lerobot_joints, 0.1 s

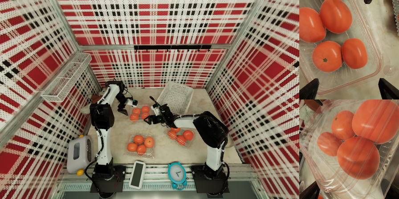R joints 37 115 60 17 -27 30, 349 58 58, 28 78 -56, 46 -62 -63, 94. L joints -4 134 124 -90 21 106, 407 216 112, -20 -35 -91, -94 32 8, 94. Camera -51 54 796, 64 0 -77, -1 -100 0
{"right_j1.pos": 36.9, "right_j2.pos": 115.4, "right_j3.pos": 59.8, "right_j4.pos": 17.3, "right_j5.pos": -26.9, "right_j6.pos": 30.3, "right_grip.pos": 100, "left_j1.pos": -4.3, "left_j2.pos": 133.6, "left_j3.pos": 124.0, "left_j4.pos": -90.3, "left_j5.pos": 21.2, "left_j6.pos": 105.8, "left_grip.pos": 100}

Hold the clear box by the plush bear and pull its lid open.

{"right_j1.pos": 36.0, "right_j2.pos": 113.6, "right_j3.pos": 59.0, "right_j4.pos": 17.4, "right_j5.pos": -32.8, "right_j6.pos": 28.7, "right_grip.pos": 100, "left_j1.pos": -3.8, "left_j2.pos": 130.0, "left_j3.pos": 121.0, "left_j4.pos": -86.9, "left_j5.pos": 26.4, "left_j6.pos": 106.6, "left_grip.pos": 100}
